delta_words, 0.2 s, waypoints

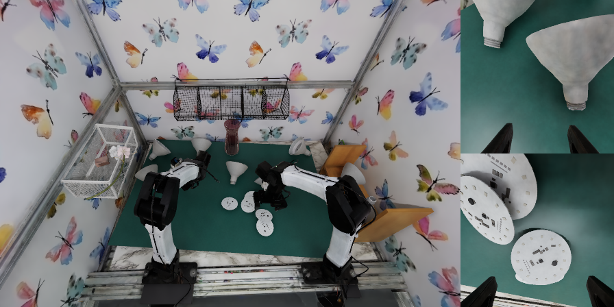R 168 817 395, -12 98 -14, 99 13 4, 91. L -223 802 533, -52 78 35, 59 3 81, 56. Camera 885, 0 75 66, 100 -1 0

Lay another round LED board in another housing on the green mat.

R up 1 away 1 tipaway 0 open 1 L right 14 up 7 away 36 tipaway 2 ccw 6 tipleft 1 open 1
